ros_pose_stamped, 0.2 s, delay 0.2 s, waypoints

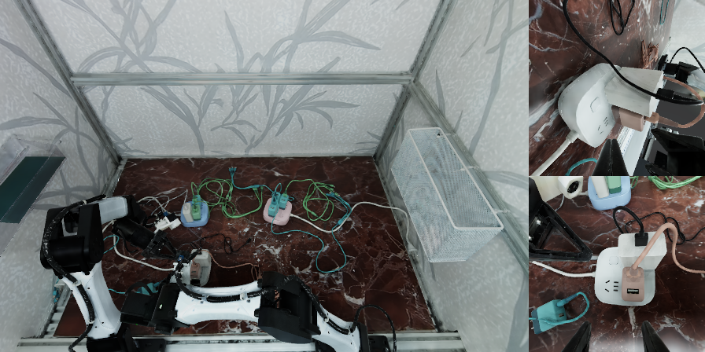R 163 159 103, 66 10 -74, -1 -99 -14, 47. L 255 212 75, -29 -79 -54, -17 -51 84, 0. Camera -113 -64 902, 64 -1 -77, -1 -100 0
right_pose: {position: {x: 0.1627, y: 0.1588, z: 0.1033}, orientation: {x: -0.932, y: 0.030, z: -0.354, w: 0.065}}
right_gripper: {position: 0.0473}
left_pose: {position: {x: 0.2548, y: 0.2121, z: 0.0751}, orientation: {x: 0.866, y: -0.145, z: -0.088, w: 0.471}}
left_gripper: {position: 0.0000}

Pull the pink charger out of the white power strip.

right_pose: {position: {x: 0.1645, y: 0.1408, z: 0.0953}, orientation: {x: -0.916, y: 0.027, z: -0.400, w: -0.021}}
right_gripper: {position: 0.0467}
left_pose: {position: {x: 0.2540, y: 0.2061, z: 0.0783}, orientation: {x: 0.854, y: -0.132, z: -0.084, w: 0.495}}
